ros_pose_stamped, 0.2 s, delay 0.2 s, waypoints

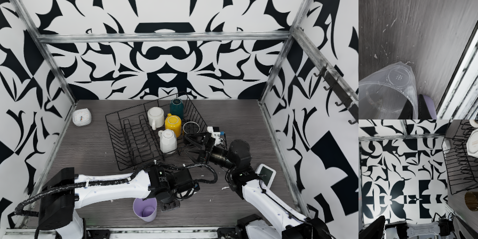R 263 -94 270, 43 90 0, -2 0 -100, 95. L 126 -29 95, 13 -12 -98, -97 -24 -10, 6. Camera -121 -56 889, 63 -1 -78, -1 -100 0
right_pose: {position: {x: 0.2627, y: -0.0942, z: 0.2699}, orientation: {x: -0.690, y: 0.163, z: -0.149, w: 0.690}}
right_gripper: {position: 0.0950}
left_pose: {position: {x: 0.1259, y: -0.0292, z: 0.0951}, orientation: {x: 0.782, y: -0.617, z: 0.090, w: 0.006}}
left_gripper: {position: 0.0058}

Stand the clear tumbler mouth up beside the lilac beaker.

right_pose: {position: {x: 0.2624, y: -0.0942, z: 0.2699}, orientation: {x: -0.690, y: 0.160, z: -0.150, w: 0.690}}
right_gripper: {position: 0.0960}
left_pose: {position: {x: 0.1223, y: -0.0368, z: 0.0940}, orientation: {x: 0.784, y: -0.614, z: 0.093, w: 0.020}}
left_gripper: {position: 0.0000}
